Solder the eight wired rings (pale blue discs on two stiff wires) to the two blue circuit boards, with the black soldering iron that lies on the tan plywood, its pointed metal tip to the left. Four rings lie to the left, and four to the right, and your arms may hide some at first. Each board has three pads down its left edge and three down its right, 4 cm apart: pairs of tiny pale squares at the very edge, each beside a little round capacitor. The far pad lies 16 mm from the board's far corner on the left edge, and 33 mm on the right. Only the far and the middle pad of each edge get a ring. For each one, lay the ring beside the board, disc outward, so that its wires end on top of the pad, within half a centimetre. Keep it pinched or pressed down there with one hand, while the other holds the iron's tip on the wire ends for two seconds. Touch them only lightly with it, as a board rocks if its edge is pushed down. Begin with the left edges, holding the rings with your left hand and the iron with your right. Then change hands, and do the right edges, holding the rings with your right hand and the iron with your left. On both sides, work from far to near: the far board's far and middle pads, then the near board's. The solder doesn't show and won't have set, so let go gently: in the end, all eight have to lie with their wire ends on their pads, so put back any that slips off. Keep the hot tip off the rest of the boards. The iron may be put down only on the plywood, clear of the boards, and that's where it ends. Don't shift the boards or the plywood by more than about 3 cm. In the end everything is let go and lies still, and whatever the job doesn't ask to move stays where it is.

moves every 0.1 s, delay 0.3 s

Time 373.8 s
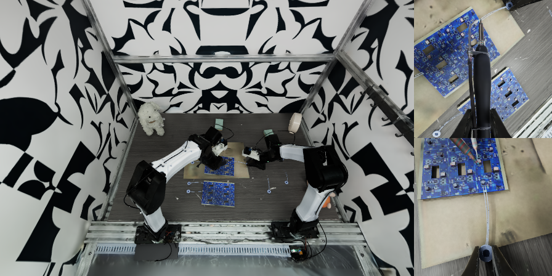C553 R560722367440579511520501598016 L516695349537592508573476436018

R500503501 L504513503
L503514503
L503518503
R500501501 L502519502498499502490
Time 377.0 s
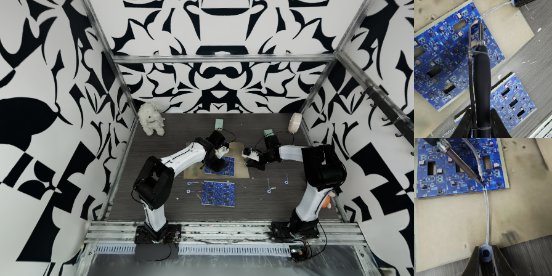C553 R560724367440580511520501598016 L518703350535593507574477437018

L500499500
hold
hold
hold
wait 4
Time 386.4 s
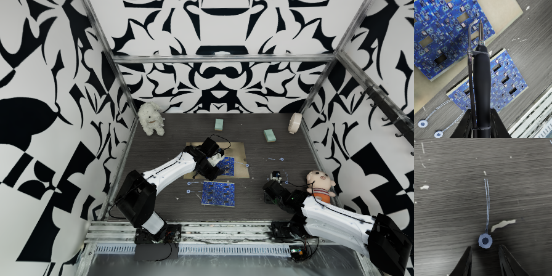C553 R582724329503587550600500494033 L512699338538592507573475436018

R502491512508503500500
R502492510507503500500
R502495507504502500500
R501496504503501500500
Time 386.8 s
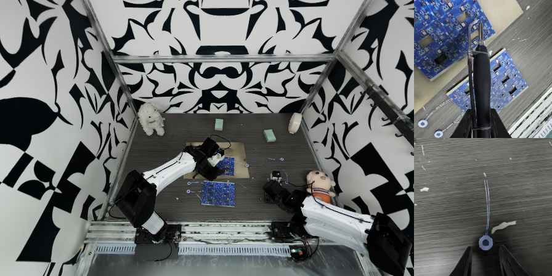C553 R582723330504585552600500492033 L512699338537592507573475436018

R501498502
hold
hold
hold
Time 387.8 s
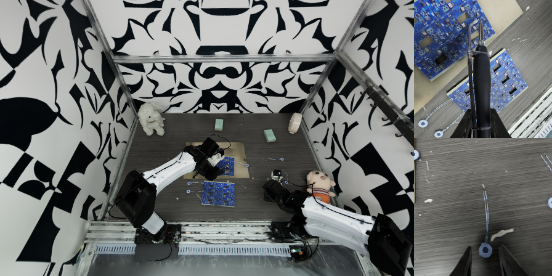C553 R582722332504583556600501491033 L512699338537592507573475436018

R498509501
R497504502
R497502502
R499502500
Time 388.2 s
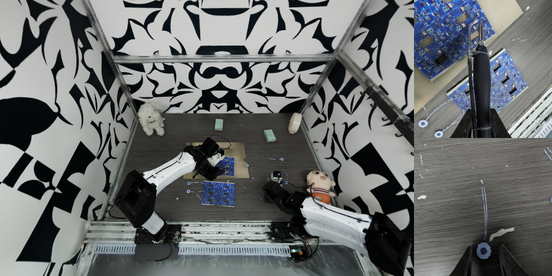C553 R583725332505583555600500491033 L512699338537592507573475436018

R499502499
R500502499
R500502499
R500502498499500500495
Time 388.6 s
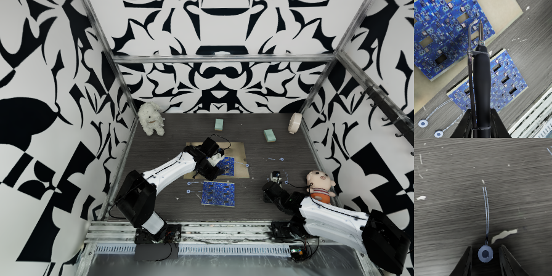C553 R582725332504583556600501491033 L512699338537592507573475436018

R500502498499500500495
R500501499499500500494
R500501498499500500494
R500501499499500500494
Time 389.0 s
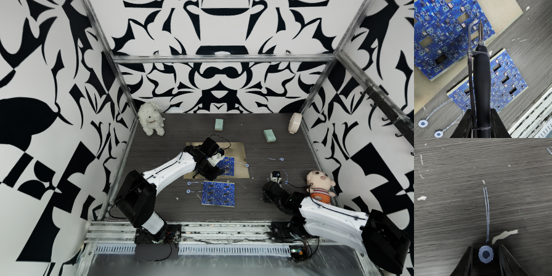C553 R582725332504583556600501491030 L512699338537592507573475436018

R500501499499500500494
R500501499499500500494
R500500499499500500494
R500500499499500500494
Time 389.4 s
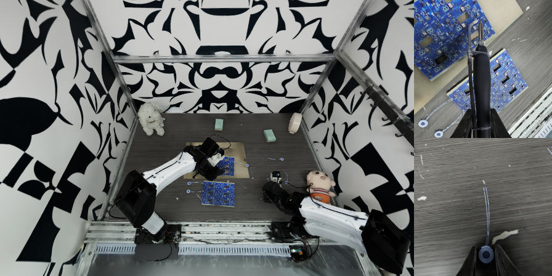C553 R582725332504583556600501491022 L512699338537592507573475436018

R500501499499500500494
R500500499499500500494
R500500499499500500495
R500500499499500500507
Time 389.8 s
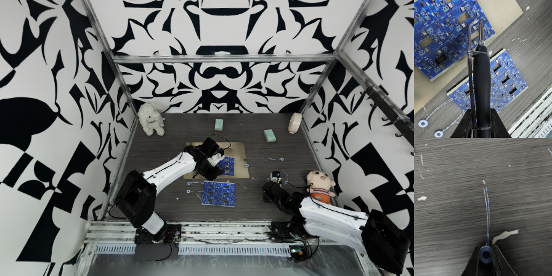C553 R582725332504583556600501491016 L512699338537592507573475436018

R500495499
R500491499
R500480499
R499471500
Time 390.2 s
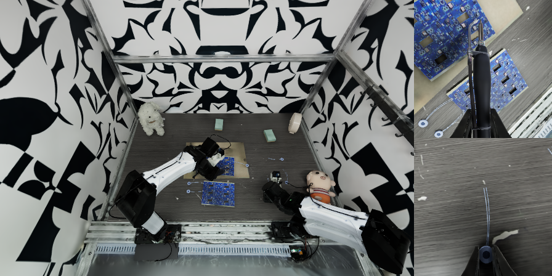C553 R582725332504583556600501491016 L512699338537592507573475436018

R498473503
R499482503
R501493501
R500495502
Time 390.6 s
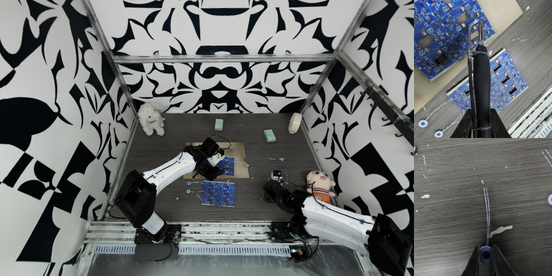C553 R582719332504584555600501492016 L512699338537592507573475436018

R498493504503501501500
R497493505503501502500
R495492507504498502500
R494493509504496502500
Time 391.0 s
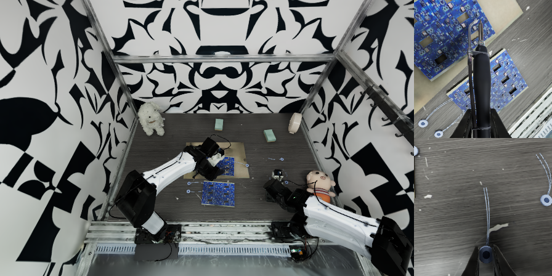C553 R583720331506585553600498492016 L512699338537592507573475436018

R490493513503489502500
R486495516503482501500
R480495519503475501500
R476495521504470501500
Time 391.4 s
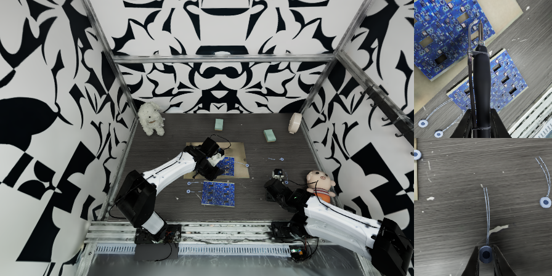C553 R583719331505584554600499493016 L512699338537592507573475436018

R474496521504467501500
R472497521504465501500
R471497520503464502500
R469495521504464503500
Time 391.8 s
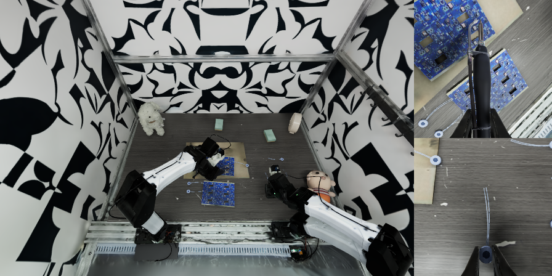C553 R580717336494584555600500510016 L512699338537592507573475436018

R468490524506463504500
R466486526508463505500
R467485526509463505500
R468487524508463505500
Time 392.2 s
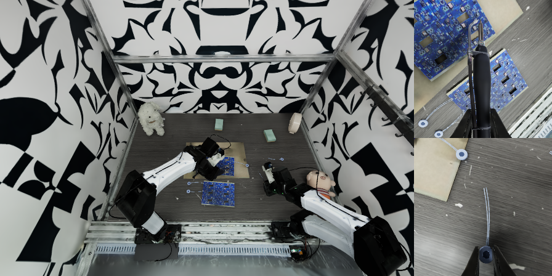C553 R577720339481586547593500537016 L512699338537592507573475436018

R470488523508464505500
R471488522507464505500
R471489520507464505500
R472490518506465506500
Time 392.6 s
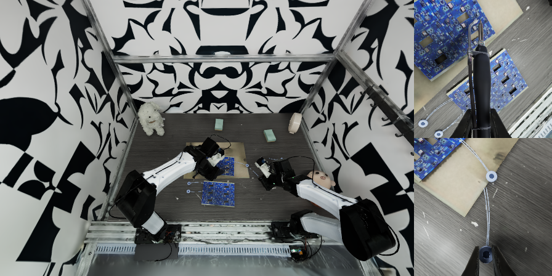C553 R571718345466585540578502563016 L512699338537592507573475436018

R474493514505465505500
R476496511503465505500
R478498507502467505500
R480500504501470505500
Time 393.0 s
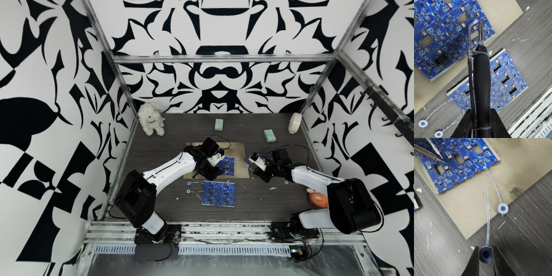C553 R565716353452582531556501583016 L512699338537592507573475436018

R484503498500477504500
R488507494499483504500
R491510492498489504500
R493511492498492503500
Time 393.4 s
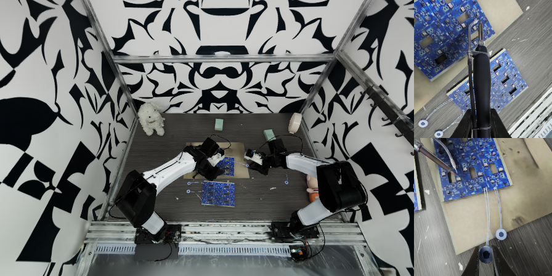C553 R561715359444581519531499595016 L512699338537592507573475436018

R494508494498495503500
R494507495499496504500
R494508496499496504500
R494509496499497504500
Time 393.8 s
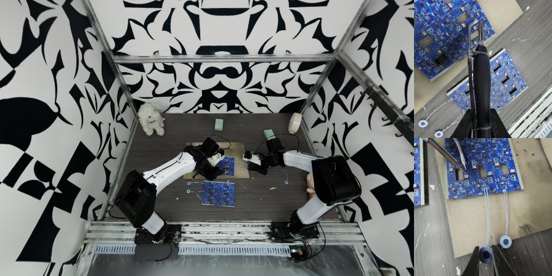C553 R560718358443581513522499598016 L512699338537592507573475436018

R495510495499497504500
R495510494499497504500
R495510493498497504500
R496510491497497503500
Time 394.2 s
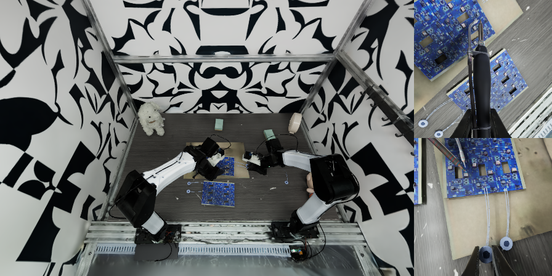C553 R560719359442581513521499598016 L512699338537592507573475436018

R496508491497498503500
R496506491498498503500
R496506491498498503500
R496506491497498503500
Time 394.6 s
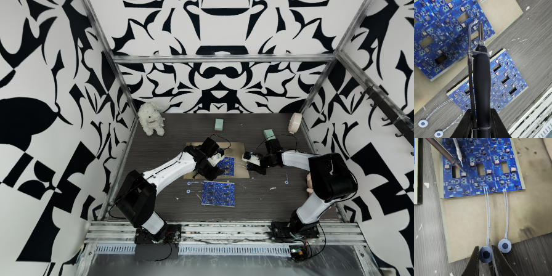C553 R559720359442580514521498598016 L512699338537592507573475436018

R497505492498498503500
R497503495498498502500
R498502497
hold
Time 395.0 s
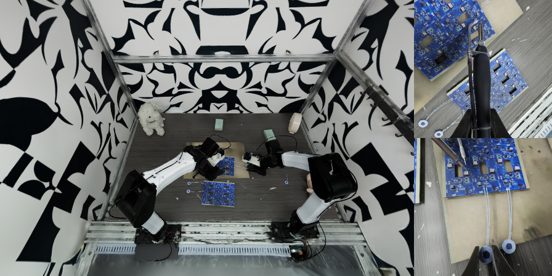C553 R559721358441580512520499598016 L512699338537592507573475436018

hold
hold
hold
L502500501
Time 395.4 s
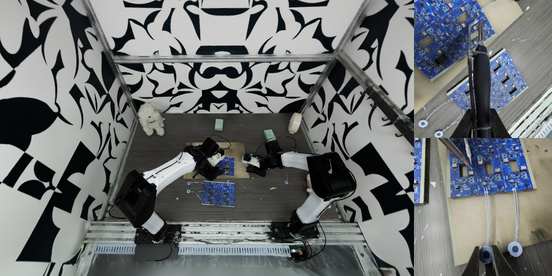C553 R559722357440579510519501598016 L512699338537592507573475436018

L503500502
R501500501 L509500505
R501501502 L512500508
L510500507
R501502502 L508500506
R501502502 L507501505
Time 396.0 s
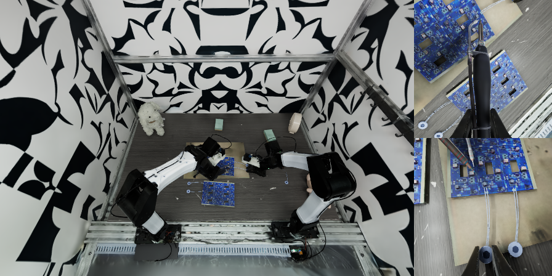C553 R559722357440579510518501598016 L513699339537592507572475436018

R500501502 L506500504
R500502503 L504503503
R500502503 L502505503
R500502503 L502507503
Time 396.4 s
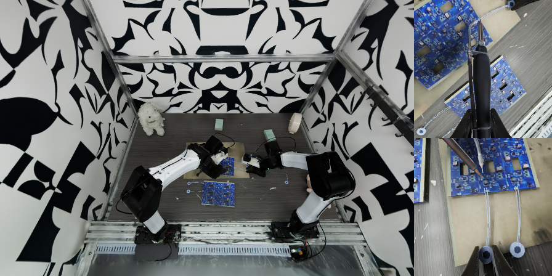C553 R559723356440579510518502598016 L516699340537593506572475436018

R500501503 L502509502
R500501503 L501510501
R501501503 L499510500
R501501502 L498510499
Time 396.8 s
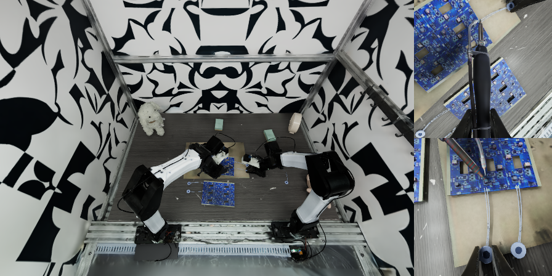C553 R559723356440579509518502598016 L517700341537593507572475436018

L498509498
L498508498
L498508498
L498507498
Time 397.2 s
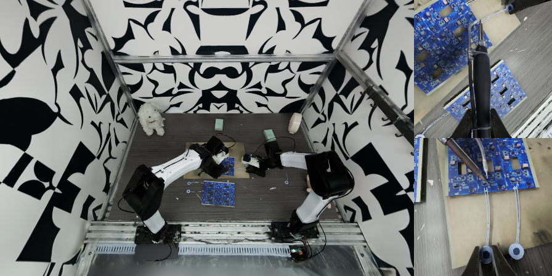C553 R558723357440579510518501598016 L517700342538592507572475435018

R501501499 L499504499
R501501498
R501501498
R501501498
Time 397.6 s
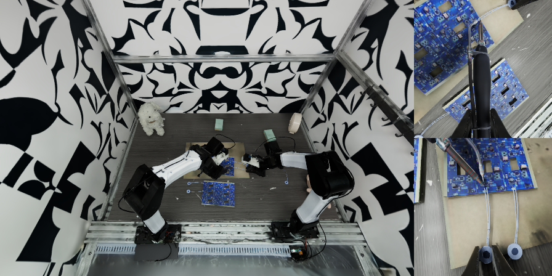C553 R558723358440579511518501598016 L517702341537592507573475436018

R501501499
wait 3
L500501500
hold
L500504500
L500505501
L501506501
L501505501
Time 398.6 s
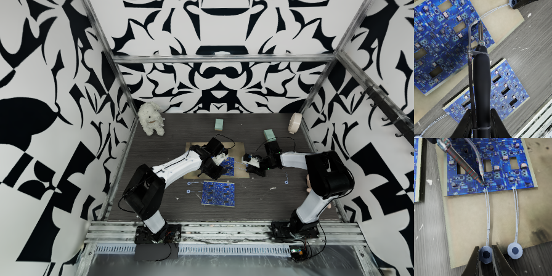C553 R559723357440579511518501598016 L517703341537592507573475436018

L501503501
hold
hold
hold
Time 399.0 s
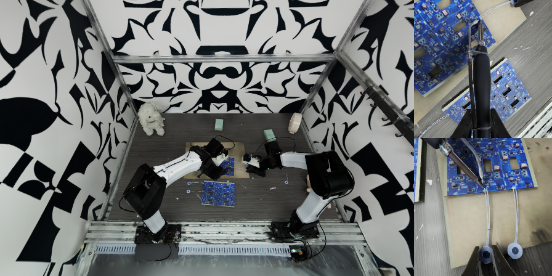C553 R559723357440579511518501598016 L517704341537593507573475436018

L501501502
L502501502
L502501502
L502501502
L502500502
L502500502
L502500502
L502500502
L502500502
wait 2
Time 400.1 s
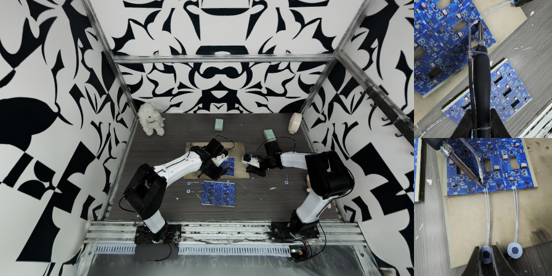C553 R559724357440579511519501598016 L517704341537593507573475436018

hold
hold
hold
hold
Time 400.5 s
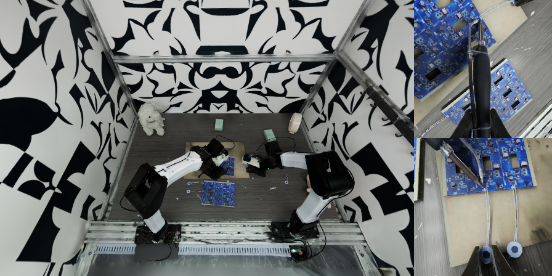C553 R559724357440579511519501598016 L517705341537593507573475436018

hold
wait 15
L500499500
hold
hold
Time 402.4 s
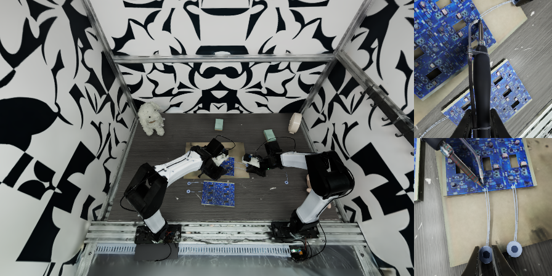C553 R559724358440579511519501598016 L517705341537593507573475436018

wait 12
L498498500
L496496501
L496496501
L497496500
L497492499
L497488499
L497477499
L497467499
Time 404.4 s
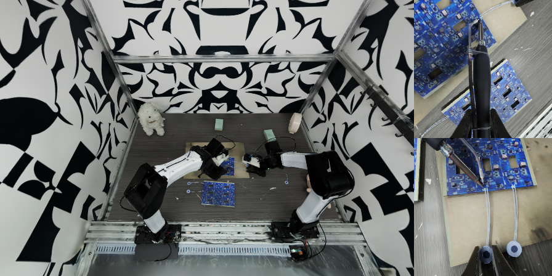C553 R559724358440579511519501598016 L517705341537593507573475436018

L497470499
L495481496
L490496490496500504490
L488503488495500505490
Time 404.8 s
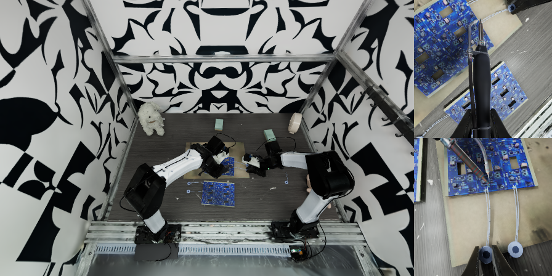C553 R559723357439579510519502598016 L518699343539592509572476435018

L489502489495500504490
L490502490496500504490
L492501491496500503490
L494500493497500502490
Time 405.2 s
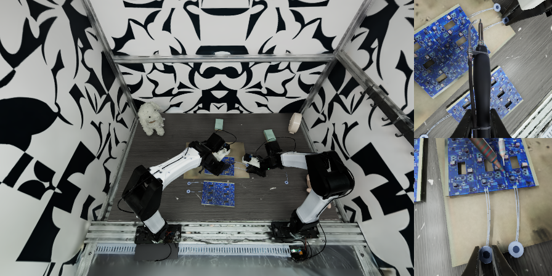C553 R559723357439579510519502598016 L519696344540591510572476435018

L496499496
L498498498
hold
hold
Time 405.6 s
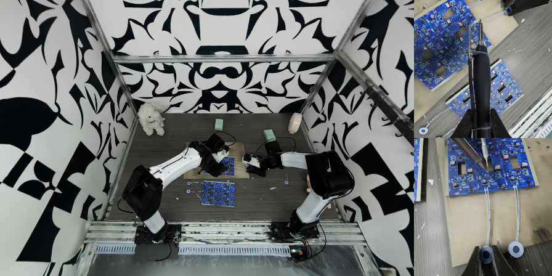C553 R559723357439579510519502598016 L517697341537593507573476436018

hold
hold
hold
hold
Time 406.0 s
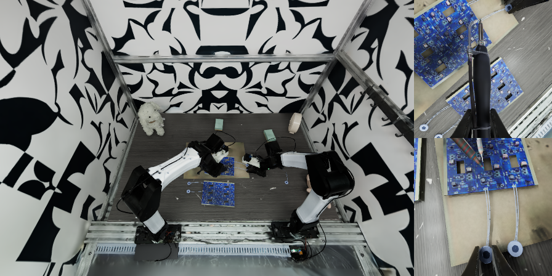C553 R559724357440579511519501598016 L516696341537593507573476436018

hold
R500498499
R500496499 L502500500
R498496498 L503500500
R497496497 L504500500
R497497497 L505501500
R497498497 L505502500
R498499498 L505505500
R498500498 L504509500
R498500498 L504510500
R498500498 L503513499
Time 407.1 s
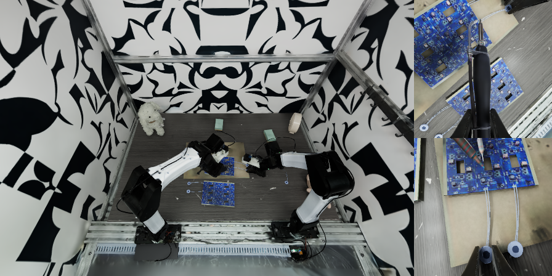C553 R559724357440579511519501598016 L516696341537593507573476436018

R498500498 L502516498
R498499498 L501518497
R498499498 L501517497
R498499498 L501516497
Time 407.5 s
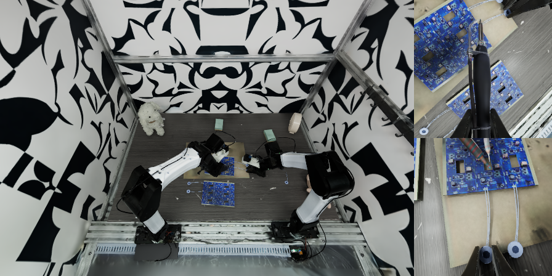C553 R559724357440579511519500598016 L517696342538592509573476436018

R498499498 L502515497
R499499498 L501515497
L501514497
L501513497
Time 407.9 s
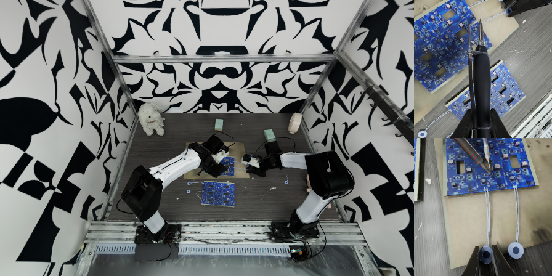C553 R559724357440579511519501598016 L517698342538592509573476436018

L501512497
L501512497
L501512496
L500512496
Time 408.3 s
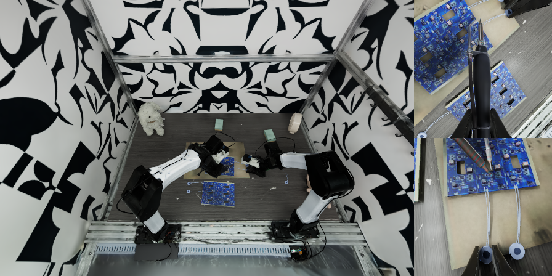C553 R559724357440579511519501598016 L517699342539592509573476436018

L500510497
L500505498
hold
hold
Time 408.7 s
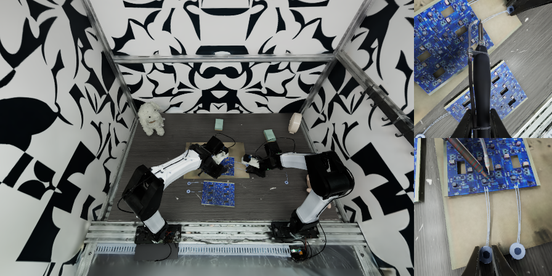C553 R559724357440579511519501598016 L517701342538592508573476436018

hold
hold
hold
hold
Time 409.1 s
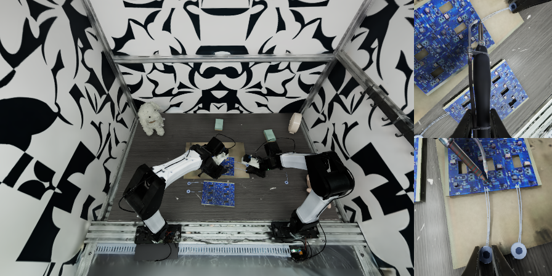C553 R559724357440579510519501598016 L517702341537593507573476436018

L500500499
L501501499
L501503498
L502505498
L501505498
L501504499
L501503501
L500502501
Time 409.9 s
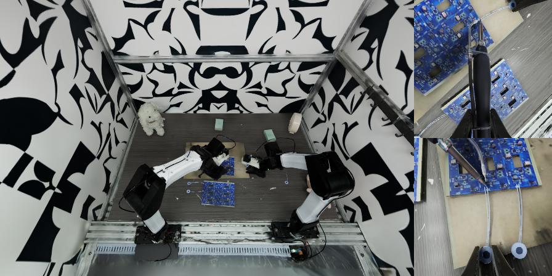C553 R559724356440579510519502598016 L517703341537593507573476436018

hold
hold
hold
L499501500
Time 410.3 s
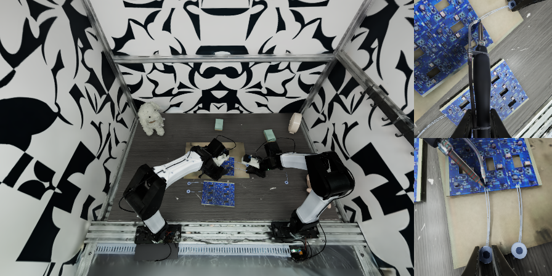C553 R559724356440579510519502598016 L518703340537592507573475436018

L498500500
L498499500
L497499500
L497498501
L497498501
L498498500
L499498500
L499498500
L499498500
L499498500
L499498500
L499498500
L499498500
L499498500
L499498500
L499498500
L499498500
L499498500
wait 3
L501498502
L501498502
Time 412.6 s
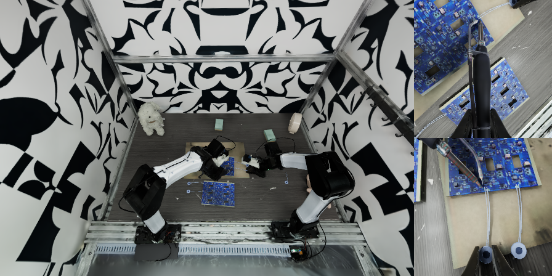C553 R559724357440579511519501598016 L517704340537593506573475436018

L501498502
L502499502
L502499501
L502499501
L502500501
L502500502
L502500503
L502500504
L502500504
L502500504
L502500504
L502500504
L502501504
L502501503
L501503502
L500504500
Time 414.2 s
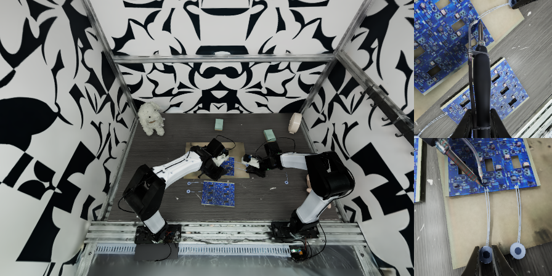C553 R559724357440579511519501598016 L517703340537593507573476436018

L500504500
L500504499
L500503499
hold
